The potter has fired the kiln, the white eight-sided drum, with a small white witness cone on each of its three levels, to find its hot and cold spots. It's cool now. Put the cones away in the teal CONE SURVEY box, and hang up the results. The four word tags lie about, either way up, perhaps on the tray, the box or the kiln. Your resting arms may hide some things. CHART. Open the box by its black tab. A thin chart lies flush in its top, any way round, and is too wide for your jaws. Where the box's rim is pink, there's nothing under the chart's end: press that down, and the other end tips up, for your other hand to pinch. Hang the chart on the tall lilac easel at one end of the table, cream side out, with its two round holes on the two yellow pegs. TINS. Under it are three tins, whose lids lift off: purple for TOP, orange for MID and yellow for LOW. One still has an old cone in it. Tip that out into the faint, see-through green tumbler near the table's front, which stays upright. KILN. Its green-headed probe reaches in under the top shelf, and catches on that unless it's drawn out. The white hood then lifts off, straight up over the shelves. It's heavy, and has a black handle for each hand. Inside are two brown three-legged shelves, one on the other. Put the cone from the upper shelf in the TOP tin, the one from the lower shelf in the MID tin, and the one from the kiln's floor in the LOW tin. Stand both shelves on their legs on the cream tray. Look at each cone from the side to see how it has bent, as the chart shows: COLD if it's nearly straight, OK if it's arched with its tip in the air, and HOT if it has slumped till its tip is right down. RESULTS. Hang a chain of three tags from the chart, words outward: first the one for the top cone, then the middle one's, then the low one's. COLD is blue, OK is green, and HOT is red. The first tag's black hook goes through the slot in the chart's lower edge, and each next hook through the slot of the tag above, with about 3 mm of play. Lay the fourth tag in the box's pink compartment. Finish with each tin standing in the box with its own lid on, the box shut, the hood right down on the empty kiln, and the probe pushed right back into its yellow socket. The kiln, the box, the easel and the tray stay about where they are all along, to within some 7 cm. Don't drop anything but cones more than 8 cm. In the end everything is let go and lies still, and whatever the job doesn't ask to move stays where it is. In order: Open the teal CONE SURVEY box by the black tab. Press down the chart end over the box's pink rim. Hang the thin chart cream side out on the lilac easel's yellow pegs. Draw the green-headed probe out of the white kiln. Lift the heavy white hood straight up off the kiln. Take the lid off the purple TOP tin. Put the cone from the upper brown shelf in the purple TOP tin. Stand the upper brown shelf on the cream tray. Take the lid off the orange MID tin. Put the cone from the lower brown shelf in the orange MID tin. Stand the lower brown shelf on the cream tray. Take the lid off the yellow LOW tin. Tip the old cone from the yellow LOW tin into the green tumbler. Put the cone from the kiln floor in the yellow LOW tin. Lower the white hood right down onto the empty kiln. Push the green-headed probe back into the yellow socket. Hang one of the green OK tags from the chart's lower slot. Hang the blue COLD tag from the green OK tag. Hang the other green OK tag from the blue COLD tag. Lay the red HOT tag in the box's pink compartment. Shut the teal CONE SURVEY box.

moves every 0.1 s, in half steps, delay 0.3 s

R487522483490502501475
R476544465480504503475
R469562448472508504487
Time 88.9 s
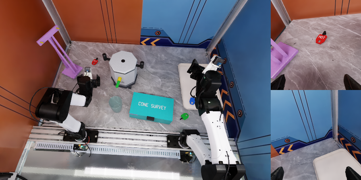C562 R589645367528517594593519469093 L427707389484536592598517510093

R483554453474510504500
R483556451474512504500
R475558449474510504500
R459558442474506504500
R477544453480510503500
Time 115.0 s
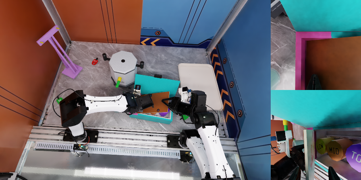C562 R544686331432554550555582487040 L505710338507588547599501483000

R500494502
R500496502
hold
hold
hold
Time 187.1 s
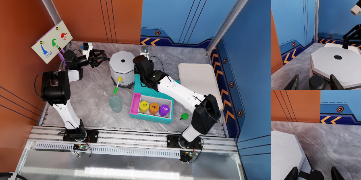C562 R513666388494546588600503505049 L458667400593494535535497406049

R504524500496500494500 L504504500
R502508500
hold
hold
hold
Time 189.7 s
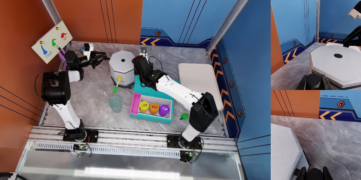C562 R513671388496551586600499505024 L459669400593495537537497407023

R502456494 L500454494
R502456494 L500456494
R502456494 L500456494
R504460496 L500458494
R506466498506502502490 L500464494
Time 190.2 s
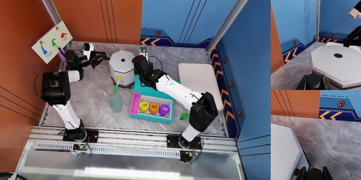C562 R513671388496552586600499505024 L459668400593495537537497407023

R506474498506502502490 L502472496506502498490
R504482500506502502490 L500478498506502498490
R500486502506500502490 L498482498
R498492504 L496488500
R496496504 L496492500
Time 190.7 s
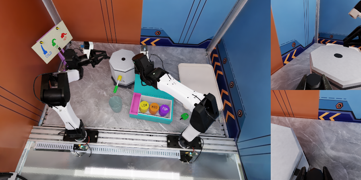C562 R514666387497551586600498505024 L460664400593494536536497407023

R494500504 L496494500
R494502502 L496498500
R494504502
R496506502
R496506500
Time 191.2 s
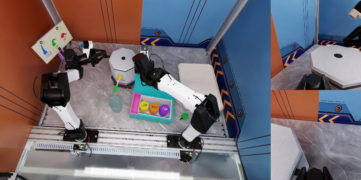C562 R514665387496549587600498505024 L460663400593493536536498407023

R496508500
R498508500
R498508500
R498506500
R498506500
R498506500
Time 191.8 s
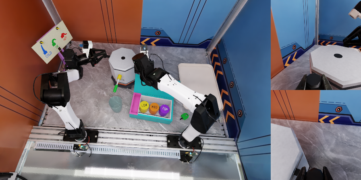C562 R513665388496549587600498506024 L460663400593493536536498407023

R498506500
R500500498 L500496500498500500490
R502494496496500498490 L500490502496500500490
R504480496 L500476502494500500490
R506466494494500496490 L500460502492500500490
R506444494494500494490 L502440500492500500490
R508432492494500492490 L500428500492500500490
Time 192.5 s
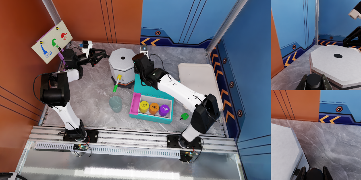C562 R513665387496549587600499505024 L460662400593493536535498407023

R510420491491500490490 L500418500492500498490
R510418491491500490490 L500414500492500498490
R510418493491500490490 L500416502492500498490
R508422494491500490490 L500418502492500500490
R510428499492500492490 L504426506494498500490
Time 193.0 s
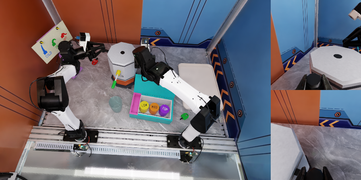C562 R513649387495549587600500506024 L460647400593493535535497406023

R512436503494498492490 L509436510494498500490
R517450515494496494490 L517452521496496500490
R524458525496496496490 L528462530496496500490
R536470536496496496490 L539476544496494500490
R545484545496496496490 L547490555496494500490
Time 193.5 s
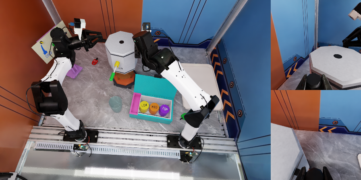C562 R514630389494548587600500506024 L460628401593493535535498406023

R554500559494496494490 L560512571494496500490
R558510567496496494490 L565524580494496502490
R539510554496496496490 L548526565496496502490
R539510552500496496490 L548526561496494502490
R541506558502494496490 L552522561500494502490
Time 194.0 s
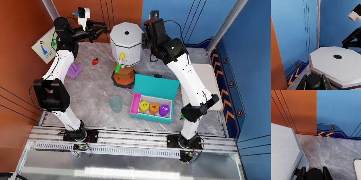C562 R524626398493549587600502507024 L470623409593493536536498407024

R537502554504494496490 L550518559
R546504561504494494490 L554524567500494502490
R546508567504494494490 L558526567
R538502562506494496490 L548520561504494502490
R542504564508494494490 L552526561504494500490
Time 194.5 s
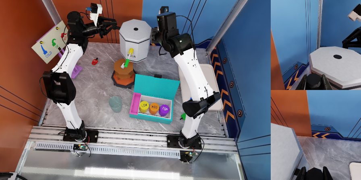C562 R534629406493551586600502507024 L481625418593494536535496407024

R544506566510496495490 L556528559506496500490
R534500558512496495490 L543522550508496500490
R534510558512496495490 L541534548508494500490
R534522560512498497490 L543548546508496502490
R534536562514498497490 L543560546512496501490
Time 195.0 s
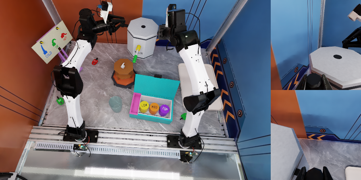C562 R544632415493551586600502507024 L490629427593494536535495407024

R536542558516500497490 L541566542514496499490
R529548544518500497490 L532572528516496497490
R524540533520502495490 L527566514520498497490
R517508521520502493490 L520534505520498495490
R513508519520502493490 L514534501520498495490
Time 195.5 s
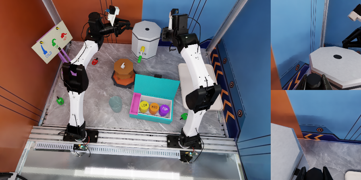C562 R549647423492553584600504507024 L495643434593497537536494407024

R511518517520502493490 L512544499522498495490
R511518513518502493490 L512544497518498495490
R511532513514502493490 L514560497514498495490
R511538513514502493490 L514564499514498495490
R511530511514504493490 L512554497514500495490
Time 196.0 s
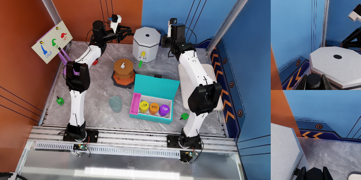C562 R550659424491551586600504508024 L496655435593496537537496407024

R511536511512504493490 L512562499514500495490
R509540510512502493490 L512564497512498495490
R509524512512502493490 L512548497514498497490
R509526510510502493490 L510550497512498497490
R507520512510502493490 L508544500512498497490
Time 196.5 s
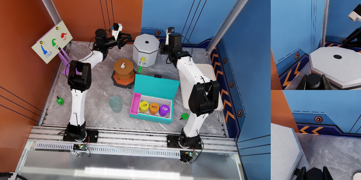C562 R550672423492551586600504507024 L496668435593496536536496407024

R505522512510500493490 L508546498512498497490
R505526512508500494490 L510548497510498497490
R503524512506500492490 L510546497508498498490
R503522512506500494490 L508542498508496498490
R501520514506500494490 L506540500508496500490
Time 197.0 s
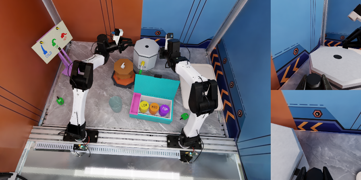C562 R551679422493551586600503506024 L497675435593495536535496407024

R501516514506500494490 L506534500508496500490
R501516514504500494490 L506534500506496500490
R501518514504500494490 L506536500506496500490
R501520514504500494490 L506538500506496500490
R501522514502500494490 L506540500506496500490
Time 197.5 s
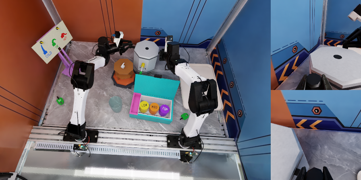C562 R551682422493550586600503506024 L498678434593495535535496406024

R501522512502500494490 L506538500
R501518512502498494490 L504534500506496500490
R501514512504498494490 L504530500506496500490
R501512512504498494490 L506528500506496500490
R501512512504498494490 L506528500506496500490
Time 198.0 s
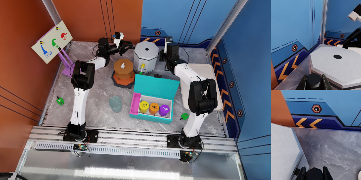C562 R551684422493551586600503506024 L498680434593495535535496406024

R501510512502498494490 L504526500504496500490
R501510512502498494490 L504526500
R501510510502500494490 L506526500
R500510508 L504524500
R502508504 L504522502
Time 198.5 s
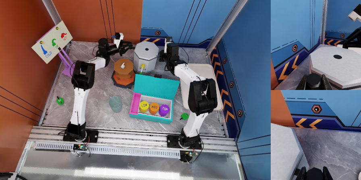C562 R551684423493549587600502507024 L497681435593494536536497407023

R504508502 L504520500
R504508500 L504518500
R504508500 L504518500
R504508500 L506516500
R506508500 L506516500
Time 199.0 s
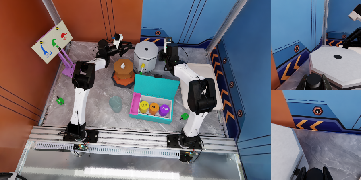C562 R551685424492548587600501508024 L497682435592492537537498407023

R506508498 L506516498
R506508498 L506514498
R506508498 L506514498
R508508498 L504514498
R506506498 L504514498
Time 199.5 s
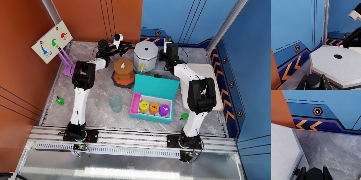C562 R551685424493548587600500508024 L497682435592492538538499408023

R506506496 L504512498
R504506496 L504514498
R504506496 L504512498
R502506496 L504512498
R502506496 L504512498
R502506496 L502512498
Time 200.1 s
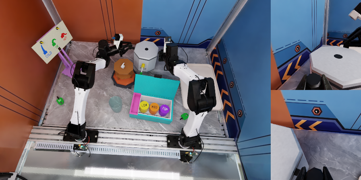C562 R551685424494548587600500507024 L497682435592492538538500408023

R502506496 L502512498
R500506496 L502510498
R502506498 L502510500
R500506498 L502510498
R500506496 L502510498
R500506496 L502510500
R500506498 L502510500
R500506498 L502510498
R500506498 L500508498
R500506498 L500508498
R500506498 L502508498
R500506498 L500508498
R500506498 L500508498
R500506498 L500508498
R500504498 L502506498
R500504498498498500523 L500508500498500500523
R500504498498498500523 L500508500498500500523
R500504498498498500520 L500504498500500500520
R490492503 L488460509518498495500
R486492503504496502500 L479430513528496492500
R486492503504496502500 L483426511530496492500
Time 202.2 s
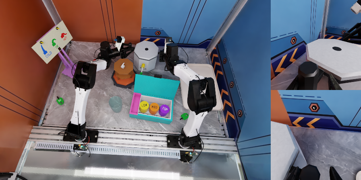C562 R553686423496551586600499505045 L500693433593501536536488408045

R486492503504496502500 L485426511530496492500
R488492503 L487432511528496494500
R490492503 L490442507522498495500
R492492502 L496456502516498497500
R494492502 L500468498510500497500
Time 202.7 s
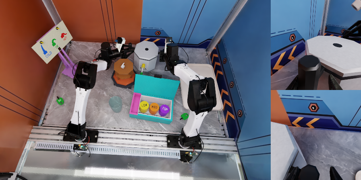C562 R553686423496551586600499505045 L499689434593498537537492407045

R494492502 L500476498506500500500
R496492502 L500480498
R496492502 L502484498
R498492502 L502492498
R498494502
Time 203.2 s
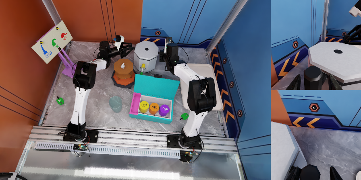C562 R552686423495551586600500506045 L498685435593494537537497407045

R498496502 L502508500
L502510500
L502510500
L500510500
L502508500
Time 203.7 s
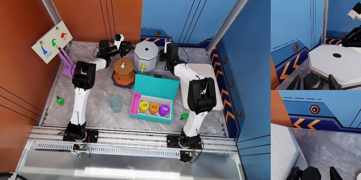C562 R552685424495549587600500506045 L498683435593494537537498407045

L502508500
L502508500
L500508500
L500506500
L500506500
R503484484496500498500 L490482495
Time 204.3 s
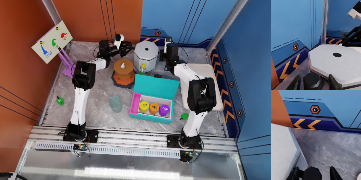C562 R552685424495549587600500506045 L498683435593494537537498407045

R504466468490500499500 L479458489
R501448446486494495500 L469444478502502500500
R498422428486488493500 L454436467506504502500
R496418438492486492500 L458454472504504502500
R494424430491482490500 L454482463506504504500
R491440422487478489500 L451506451508506506500
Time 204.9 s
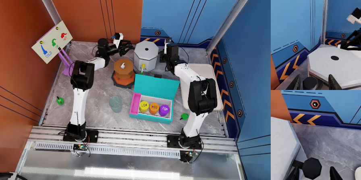C562 R552683417494556583600498509045 L494674432593493536536500407045

R489448409481476487500 L444518437512506507500
R489454422485480491500 L453506451516506505500
R491460416483480491533 L451496451520504505495
R491464410483478491533 L451498447520504505495
R490464398481476489518 L444510437516504507500
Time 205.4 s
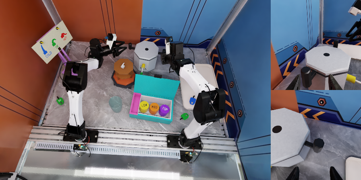C562 R551674406489561578598492519045 L485675424594496534534503406045

R493464416485482491500 L455508453514502505500
R495470412483480491500 L455510453514502505500
R497478408481480491500 L455514447514502505500
R496472396479478489500 L446520437512500505500
R497468414486482493500 L455514453510500503500
